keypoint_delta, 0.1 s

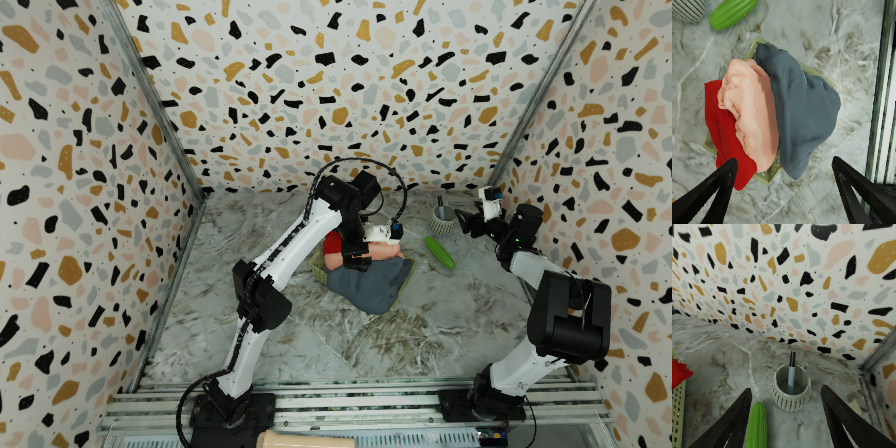R 399 670 614, -37 23 90, 92 -5 39, 70. L 72 658 446, 30 95 5, 0 5 -100, 94. Camera 875, 0 77 64, 100 0 0

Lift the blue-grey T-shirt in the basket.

R497503473483527468472528490 L519537501486499484485509493
